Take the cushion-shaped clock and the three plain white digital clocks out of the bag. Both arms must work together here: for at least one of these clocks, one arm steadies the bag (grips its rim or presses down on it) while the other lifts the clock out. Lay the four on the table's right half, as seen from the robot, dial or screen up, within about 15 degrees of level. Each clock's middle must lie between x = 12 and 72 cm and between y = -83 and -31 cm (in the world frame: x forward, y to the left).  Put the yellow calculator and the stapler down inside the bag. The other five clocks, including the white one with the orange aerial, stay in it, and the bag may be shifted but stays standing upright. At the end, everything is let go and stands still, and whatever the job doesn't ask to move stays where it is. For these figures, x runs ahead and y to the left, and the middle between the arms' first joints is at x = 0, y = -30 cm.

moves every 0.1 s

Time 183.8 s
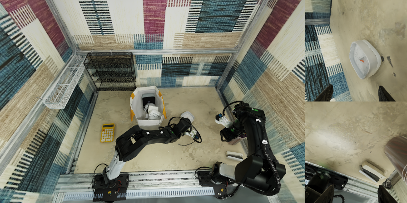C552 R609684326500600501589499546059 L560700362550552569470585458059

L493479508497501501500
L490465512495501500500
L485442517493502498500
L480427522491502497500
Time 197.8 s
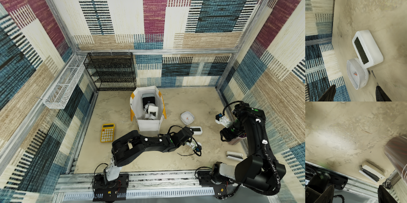C552 R609683326500600501589499546059 L563701344561552560463586464052

hold
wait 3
L499497502
L498494504499501500500
L493483511497501500500
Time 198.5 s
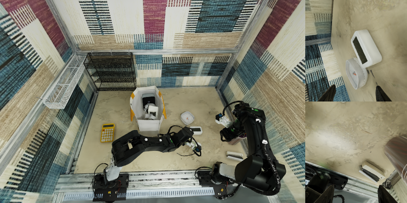C552 R609683326500600501589499546059 L563701344561552560462585463052

L489473516494501500500
L483455524491502499500
L479442530489502497500
L472436529487503496500
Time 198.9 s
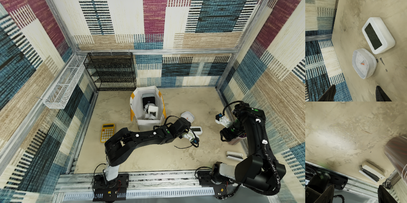C552 R609683326500600501589499546059 L557688352561556556464583457052

L466439524485504497500
L460446518482504498500
L456452514481505499500
L450459510478504499495
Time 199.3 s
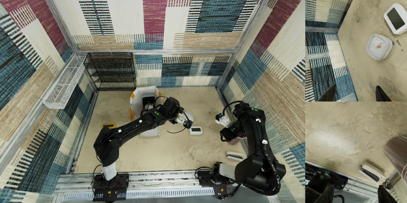C552 R609683326500600501589499546059 L544667363564559550469579447052

L446463506477503499495
L441475502473502500494
L439483498470501500500
L438500494465499500500
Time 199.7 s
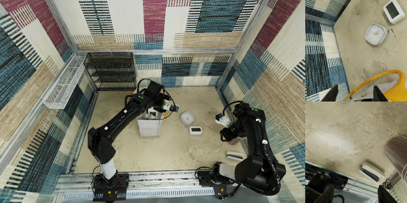C552 R609683326500600501589499546059 L524655369563566540473567431046

L439513491460497501500
L443532487454495501500
L447544487450494501500
L455547484451493499500
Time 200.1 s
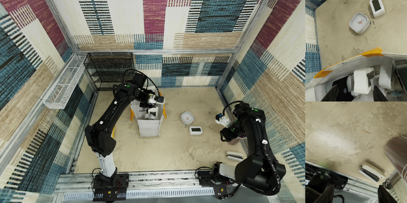C552 R609683326500600501589499546059 L504660370559578520481537409046

L463540483455493498500
L476527482466495496500
L486515485474496495500
L495507488483498495500
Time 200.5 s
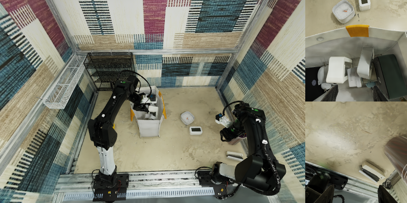C552 R609683326500600501589499546059 L495668368558581502489510401046

L500504491488500495500
L502504495491500496500
L502504497492500496500
L501504498493500497500
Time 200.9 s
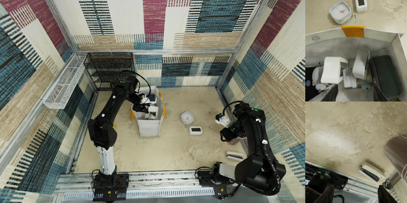C552 R609683326500600501589499546059 L495668366559581499490506401046

L501504499494500497500
L501504499495500497500
L500502499497501498500
hold
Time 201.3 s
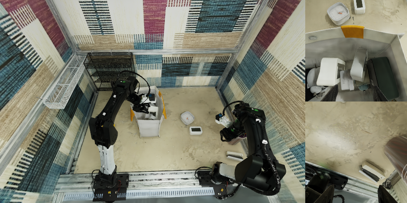C552 R609683326500600501589499546059 L495669366561579495490501401046

hold
hold
hold
hold
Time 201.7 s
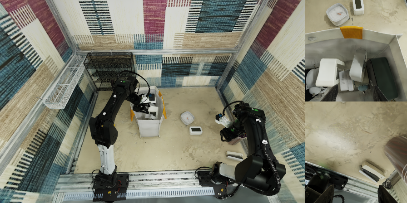C552 R609683326500600501589499546059 L495669366562579494489501401046

hold
L501505501499501500500
L501511501498503501500
L503524501496507501500
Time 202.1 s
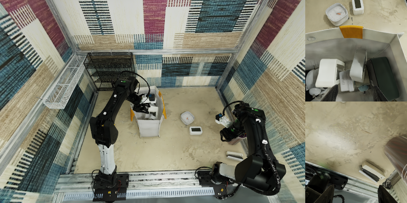C552 R609683326500600501589499546059 L495670366561579493488501401046

L504534501493510501500
L505541499491512501500
L506542498491513501500
L507536494491510501500
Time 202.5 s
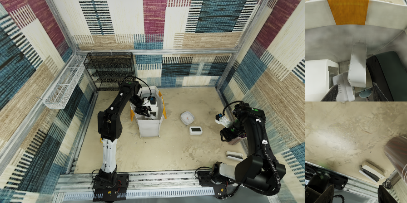C552 R609683326500600501589499546059 L496684368558578479478491403046

L509529491491508502500
L509523489491505503500
L510521489491503504500
L510518488492503504500
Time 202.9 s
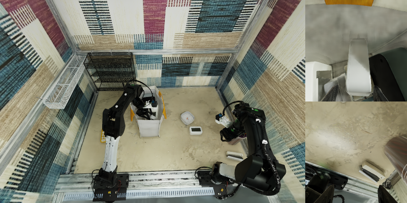C552 R609683326500600501589499546059 L498692367556578471474483405046

L508515489493502504500
L505510491495501504500
L503506492496500503500
L502504493496500503500
